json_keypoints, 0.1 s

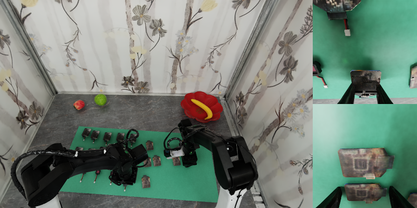R 307 -210 16, -1 -1 -100, 99 12 -1, 70. L 182 73 26, -3 1 -100, -7 -100 -1, 33. Camera -99 -41 874, 67 -1 -74, 3 -100 4
{"right": {"points": [308.1, -209.3, 136.3, 262.1, -215.4, 16.8, 351.8, -204.6, 15.9]}, "left": {"points": [185.3, 72.1, 146.2, 180.2, 46.5, 26.1, 184.0, 99.5, 26.4]}}

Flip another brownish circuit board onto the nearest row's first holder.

{"right": {"points": [308.1, -209.3, 136.3, 263.9, -215.1, 16.8, 350.1, -204.8, 15.9]}, "left": {"points": [185.2, 72.1, 145.8, 180.2, 50.7, 25.8, 183.4, 95.5, 26.0]}}
